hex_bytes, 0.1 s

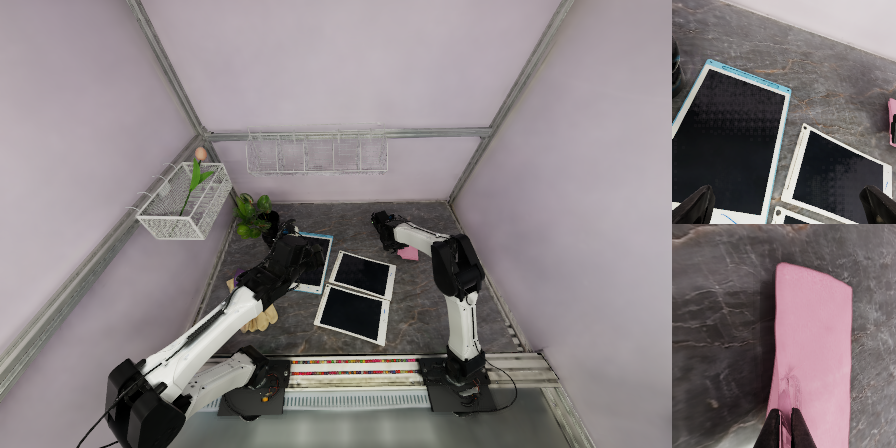R 279 759 510, 49 79 38, 87 -48 -12, 9. L -97 589 357, 21 62 75, 94 -34 3, 90. Camera 793, 0 77 63, 100 0 0

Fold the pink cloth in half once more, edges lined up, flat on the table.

7F57E88157EE7FA7F9FFF800800800800800800000
